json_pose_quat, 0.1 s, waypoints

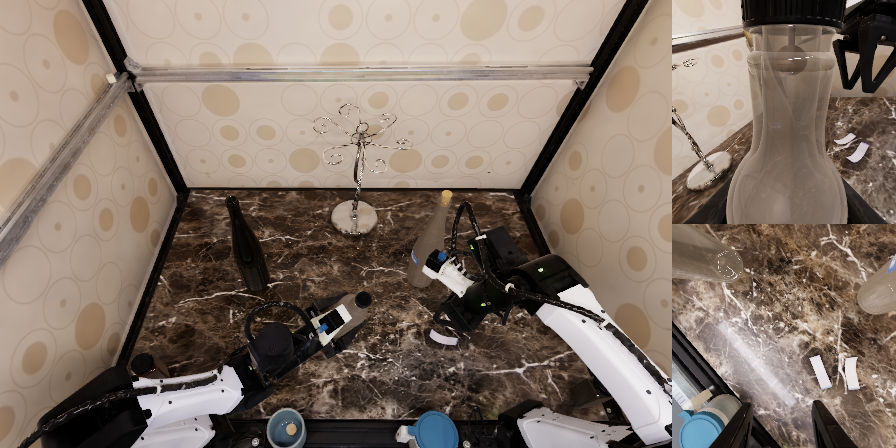R 207 -165 211, 20 40 -89, 71 -68 -15, 44. L 209 25 207, 60 -80 -4, -76 -56 -32, 64. Camera -127 54 899, 63 0 -77, 1 -100 0
{"right": {"position": [0.207, -0.165, 0.211], "rotation": [0.155, -0.901, -0.366, -0.172], "gripper": 0.044}, "left": {"position": [0.209, 0.025, 0.207], "rotation": [0.205, 0.585, -0.421, 0.662], "gripper": 0.064}}

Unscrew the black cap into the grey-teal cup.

{"right": {"position": [0.202, -0.140, 0.244], "rotation": [0.171, -0.935, -0.265, -0.162], "gripper": 0.045}, "left": {"position": [0.219, 0.033, 0.199], "rotation": [0.115, 0.592, -0.405, 0.687], "gripper": 0.023}}
